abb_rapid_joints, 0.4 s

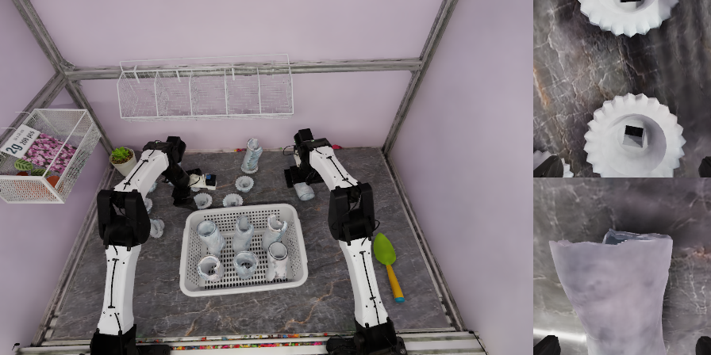R joints 12 145 133 -63 1 1, 539 -196 52, 25 4 -97, 17 -99 1, 88. L joints -7 144 131 -74 20 88, 486 184 57, 0 -35 -94, -99 10 -4, 89. Camera -116 -50 876, 64 -1 -77, -3 -100 -1
T_ROB_R: MoveAbsJ [11.8,145.1,132.9,-63.1,0.7,1.4], vmax, fine, tool0;
T_ROB_R: g_MoveTo 88.0;
T_ROB_L: MoveAbsJ [-7.4,143.5,130.8,-74.3,19.9,88.2], vmax, fine, tool0;
T_ROB_L: g_MoveTo 88.5;

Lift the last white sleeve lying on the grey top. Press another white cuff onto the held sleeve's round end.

T_ROB_R: MoveAbsJ [11.7,147.3,132.2,-62.5,0.6,1.2], vmax, fine, tool0;
T_ROB_R: g_MoveTo 88.8;
T_ROB_L: MoveAbsJ [-8.6,145.8,130.3,-73.6,20.0,86.6], vmax, fine, tool0;
T_ROB_L: g_MoveTo 88.8;
